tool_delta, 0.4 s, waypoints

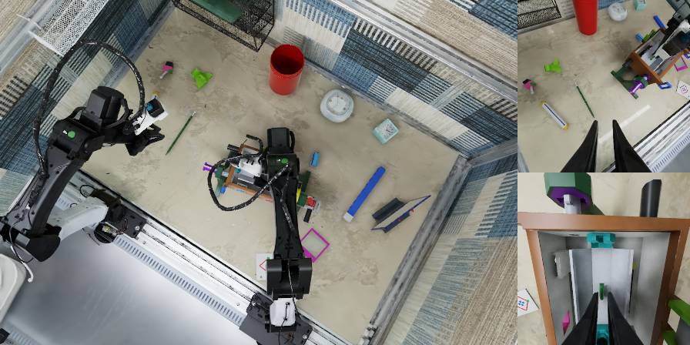R 13 1064 193, -25 96 10, 32 -1 95, 15. L -267 946 281, 58 79 20, 47 -12 -88, 19. Camera 1189, 0 98 18, 100 0 0

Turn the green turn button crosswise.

R500499513500500500499 L500500500500500500499
